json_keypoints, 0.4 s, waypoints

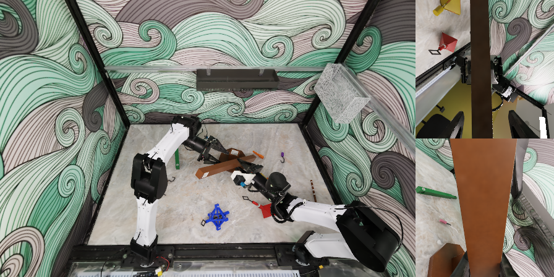R 303 -59 210, 76 65 0, 36 -43 83, 28. L 301 7 252, -38 -88 -28, 34 -42 84, 54. Camera -135 75 876, 65 -1 -76, -1 -100 1
{"right": {"points": [211.7, -136.5, 209.7, 294.3, -48.4, 190.3, 311.7, -69.0, 229.8]}, "left": {"points": [347.0, 112.1, 286.2, 313.9, -9.0, 283.2, 288.4, 22.2, 221.0]}}

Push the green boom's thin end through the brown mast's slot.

{"right": {"points": [221.5, -128.3, 211.6, 317.5, -55.6, 210.2, 324.1, -66.8, 225.5]}, "left": {"points": [393.1, 143.5, 247.2, 369.2, 32.4, 193.3, 358.1, 85.5, 141.3]}}
